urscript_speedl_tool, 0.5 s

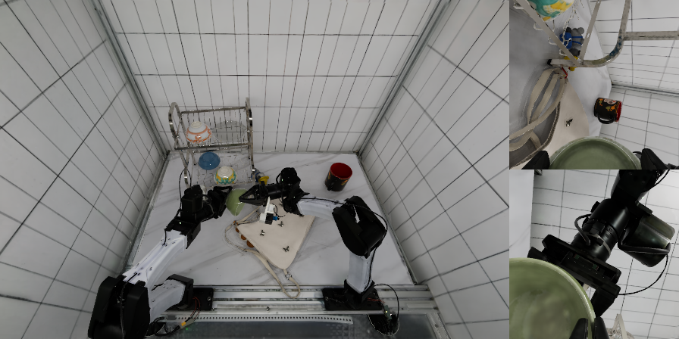R -41 653 409, -97 1 -26, 3 -99 -14, 6. L -103 698 452, 57 37 73, 25 -93 28, 65. Camera 882, 0 76 65, 100 -1 0

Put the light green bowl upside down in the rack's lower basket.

speedl(in_tool([0.003, 0.001, 0.003, 0.01, -0.01, -0.01]), a=5) # right
rq_move(179) # right
speedl(in_tool([0.000, -0.002, 0.000, 0.00, 0.00, 0.00]), a=5) # left
rq_move(117) # left
